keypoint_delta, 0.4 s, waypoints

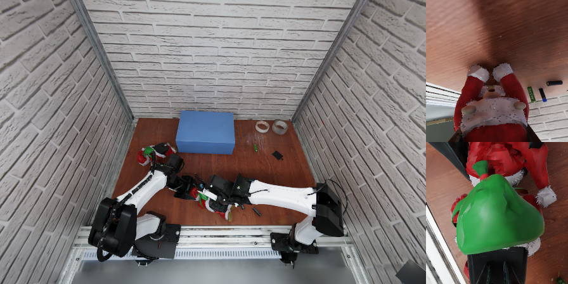R 44 776 264, -29 94 20, 37 -8 93, 14. L -51 796 301, 64 76 -7, 29 -15 95, 47. Camera 886, 3 79 61, 100 -4 0

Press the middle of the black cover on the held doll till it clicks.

R495535503516504497512505489 L501499500496502491502499511
